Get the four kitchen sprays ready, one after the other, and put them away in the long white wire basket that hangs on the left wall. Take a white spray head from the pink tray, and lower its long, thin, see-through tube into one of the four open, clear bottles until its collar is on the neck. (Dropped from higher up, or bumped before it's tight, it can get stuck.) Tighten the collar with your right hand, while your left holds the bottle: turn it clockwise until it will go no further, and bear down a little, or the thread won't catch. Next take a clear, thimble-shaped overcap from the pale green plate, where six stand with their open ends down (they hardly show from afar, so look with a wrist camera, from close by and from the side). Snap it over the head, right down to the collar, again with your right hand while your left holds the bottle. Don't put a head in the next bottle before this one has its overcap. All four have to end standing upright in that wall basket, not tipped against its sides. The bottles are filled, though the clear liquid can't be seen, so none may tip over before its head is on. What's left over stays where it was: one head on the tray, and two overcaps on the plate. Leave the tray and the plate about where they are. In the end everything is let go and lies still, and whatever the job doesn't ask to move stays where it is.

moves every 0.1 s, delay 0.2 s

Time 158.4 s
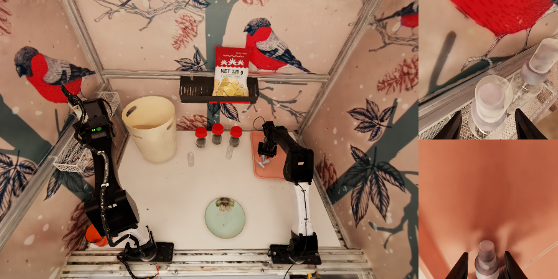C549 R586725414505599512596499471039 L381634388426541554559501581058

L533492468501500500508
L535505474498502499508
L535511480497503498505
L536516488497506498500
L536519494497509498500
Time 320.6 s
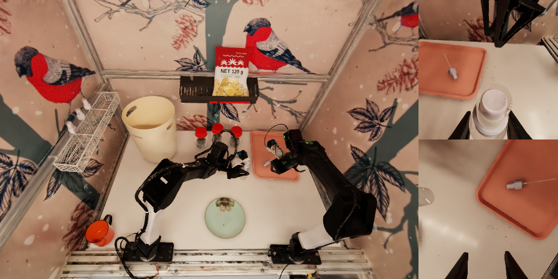C549 R583686368489595529588495547040 L550694369592539503505497400036

L454434494501484502490
L446437493501478502490
L439450493499473504490
L436462495497470505490
L435467497496468506490
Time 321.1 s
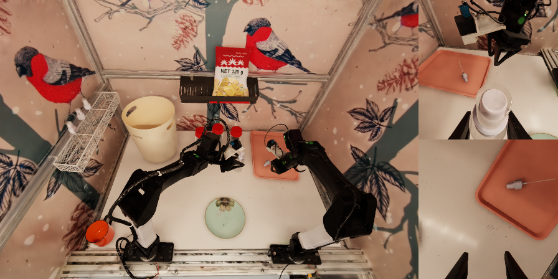C549 R583686368489595529588495547040 L537669366591538515516499401036

L434469497496467505490
L433469497497467505490
L431471497497466504490
L431473496496466504490
L430473496496466504490
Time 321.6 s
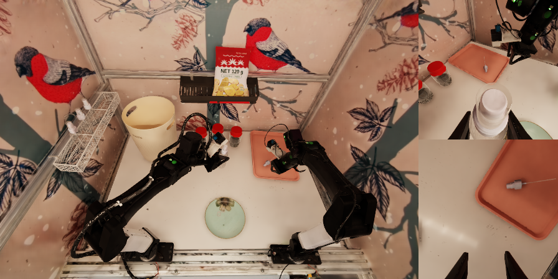C549 R583686368489595529588495547040 L517653362580542543547499412036

L434472496497468503490
L438469496499470502490
L445473495500473502490
L446475495500474502490
L445475494500473501490
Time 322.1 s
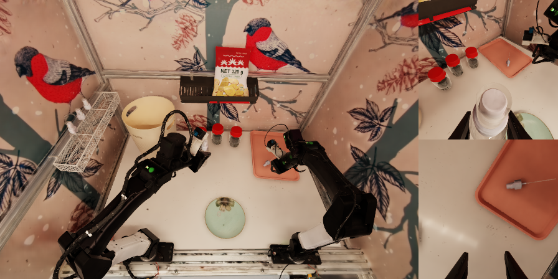C549 R583686368489595529588495547040 L500645360563546563571499430036

L447476494501475501490
L445474492502474500490
L442473491502474500490
L446475492502475500490
L444476491503475501490
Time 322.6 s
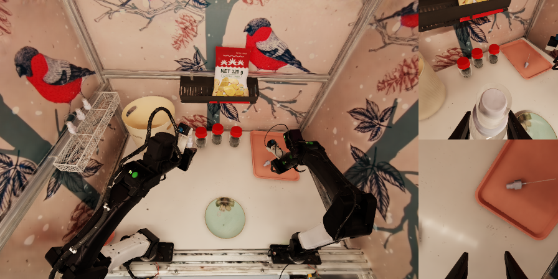C549 R583686368489595529588495547040 L484637357543549576587499451036

L444477489502474501490
L446480489502476501490
L444478488503475500490
L442479487503474501490
L447481486503476501490
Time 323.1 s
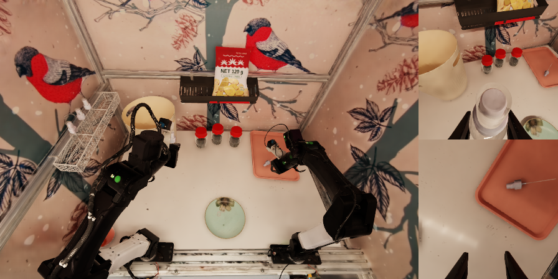C549 R583686368489595529588495547040 L470629356523549584596500474036

L447480485503475501490
L445482484503474501490
L448483485503476501490
L447484485503475501490
L446484484503475501490
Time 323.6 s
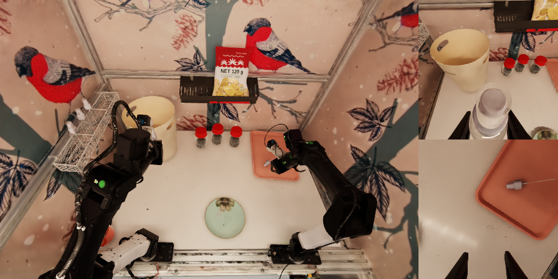C549 R583686369489595529588495547040 L454623354501548588600501498036

L452485483503478501490
L451484482503477502490
L451485481503477502490
L456486483503479502490
L456487483503479502490
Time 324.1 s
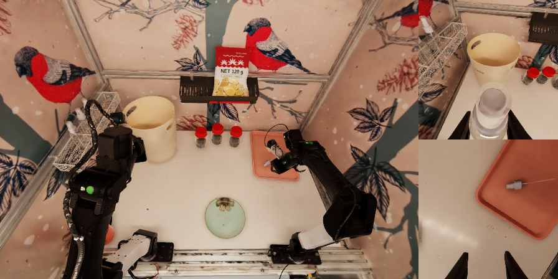C549 R583686369489595529588495547040 L438618350478546586597500524036

L457487483503480502490
L461487484502482502490
L462486484503483503490
L462486483503483503490
L466487484503484503490
